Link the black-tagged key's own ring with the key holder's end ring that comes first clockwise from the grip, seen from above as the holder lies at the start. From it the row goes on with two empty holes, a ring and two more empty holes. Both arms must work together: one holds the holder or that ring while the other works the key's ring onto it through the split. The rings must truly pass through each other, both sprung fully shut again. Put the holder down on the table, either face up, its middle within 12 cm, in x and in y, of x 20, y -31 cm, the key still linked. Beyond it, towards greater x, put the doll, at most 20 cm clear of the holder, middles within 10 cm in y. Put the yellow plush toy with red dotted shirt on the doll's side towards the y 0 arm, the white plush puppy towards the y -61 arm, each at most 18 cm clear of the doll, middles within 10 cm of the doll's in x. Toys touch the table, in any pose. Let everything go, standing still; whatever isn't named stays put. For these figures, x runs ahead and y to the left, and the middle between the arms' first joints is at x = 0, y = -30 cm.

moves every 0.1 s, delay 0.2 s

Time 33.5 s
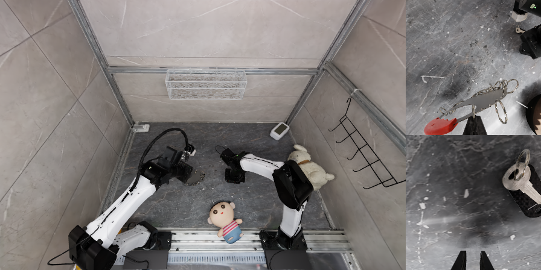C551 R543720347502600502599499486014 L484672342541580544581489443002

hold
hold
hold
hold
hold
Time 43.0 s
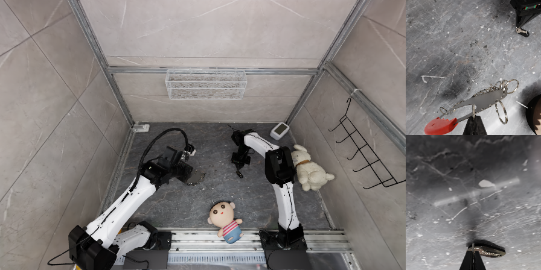C551 R552719366493596473595498468003 L484672342541580544582489443002

hold
hold
hold
R500499500508500497500
R500498500516500494500
R500497501523499492500
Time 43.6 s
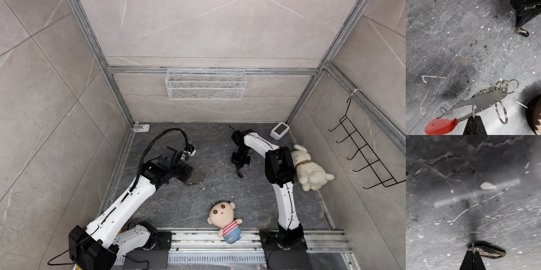C551 R552719366492596473595499468003 L484672342541580544582489443002

R499496509529500491500
R500496516532501491500
R501496520534503491500
R501495521535503490500
R502495521535503490500
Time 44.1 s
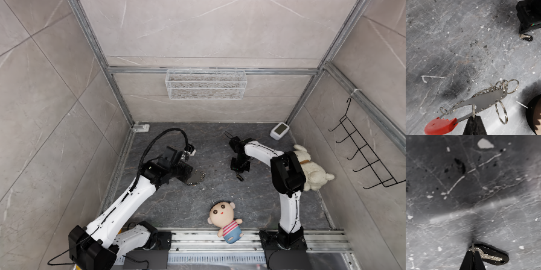C551 R552719360502600497596497471003 L484672342541580544582489443002

R503495521535504490500
R503496521535504491500
R503495521534505492500
R503495519534505492500
R503495516525505495500
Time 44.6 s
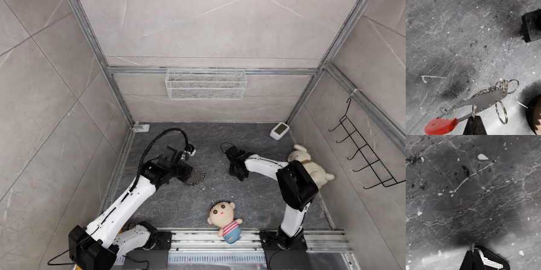C551 R552719361514592536596496473003 L484672342541580544582489443002

R503495514516505497500
R503495512509504500514
R502496509506504500511
R503495509506504500507
R502495509506504500500
